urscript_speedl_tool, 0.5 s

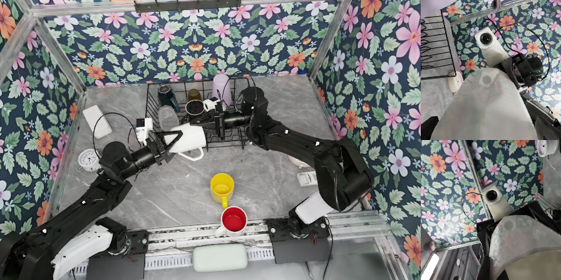R -59 587 425, -99 2 -14, 6 96 -26, 7. L -108 619 392, 84 -1 54, 14 -96 -23, 95. Camera 885, -1 85 53, 100 2 0

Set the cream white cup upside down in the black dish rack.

speedl(in_tool([-0.002, -0.002, -0.001, 0.00, 0.00, -0.01]), a=5) # right
rq_move(255) # right
speedl(in_tool([0.001, 0.003, 0.001, -0.01, 0.00, 0.01]), a=5) # left
rq_move(158) # left
